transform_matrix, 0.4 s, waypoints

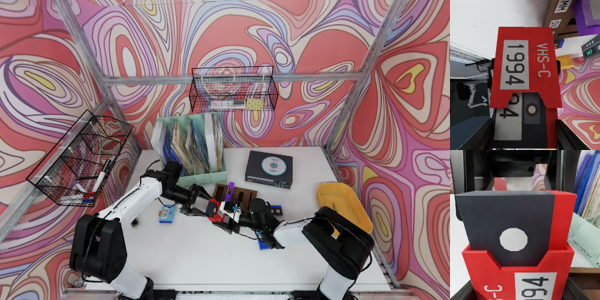R 264 56 119, 29 93 -23, 96 -26 13, 66. L 265 92 183, -13 -85 -51, 96 -24 15, 59. Camera -89 3 843, 70 3 -71, 1 -100 -3
right matrix: -0.061 0.956 0.289 0.264 0.254 -0.265 0.930 0.056 0.965 0.130 -0.226 0.119; gripper: 0.066
left matrix: 0.248 0.960 -0.133 0.265 0.474 -0.240 -0.847 0.092 -0.845 0.147 -0.514 0.183; gripper: 0.059

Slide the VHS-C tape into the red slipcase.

right matrix: -0.063 0.959 0.276 0.263 0.255 -0.252 0.933 0.057 0.965 0.129 -0.229 0.119; gripper: 0.024
left matrix: 0.250 0.959 -0.131 0.268 0.473 -0.239 -0.848 0.094 -0.845 0.150 -0.514 0.171; gripper: 0.019
